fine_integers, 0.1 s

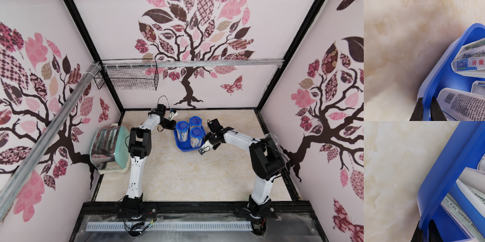R 373 -93 60, 27 32 -91, 64 65 42, 8. L 520 106 48, 17 -63 -75, -50 -72 49, 10. Camera -124 50 910, 63 2 -77, 0 -100 -2
37278,-9251,5955,11047,27303,6116,758,52025,10623,4780,24090,-5713,4395,950

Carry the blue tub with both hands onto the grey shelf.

38419,-9199,8766,11094,26578,6794,0,52678,10773,7947,23770,-5543,4887,0
